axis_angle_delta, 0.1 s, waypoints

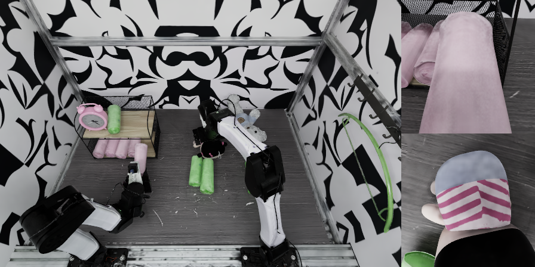R 459 -93 121, 37 11 -92, 29 -96 1, 86. L 314 192 80, 97 7 -25, 7 -100 0, 36. Camera -127 -44 899, 62 -2 -79, -1 -100 2

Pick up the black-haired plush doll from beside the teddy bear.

right position: 2.1 0.0 0.0; rotation: 0.30 -0.84 0.45 2.5; gripper: 8.7
left position: 0.4 0.2 -0.4; rotation: 0.23 -0.02 -0.97 2.1; gripper: 0.0
